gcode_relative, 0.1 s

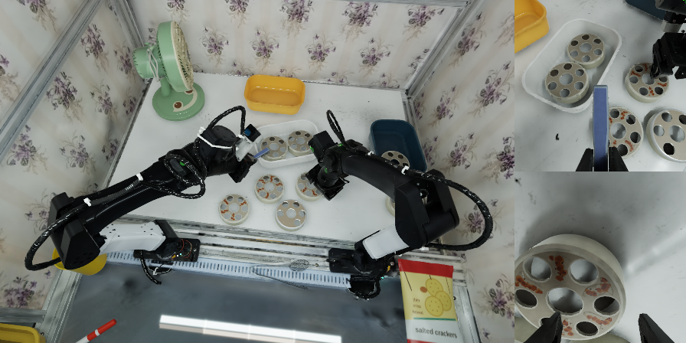R 224 -173 53, 9 5 -99, -70 -70 -10, 57. L 227 51 206, 52 -58 -62, -74 -67 0, 10. Camera -196 8 894, 49 3 -87, 7 -100 0

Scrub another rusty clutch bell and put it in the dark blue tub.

T1 G91 G1 X0.5 Y1.1 Z-3.2 A-0.4 B1.0 C-0.3 S56.9
T2 G91 G1 X0.0 Y0.0 Z0.0 A0.0 B0.0 C0.0 S0.0
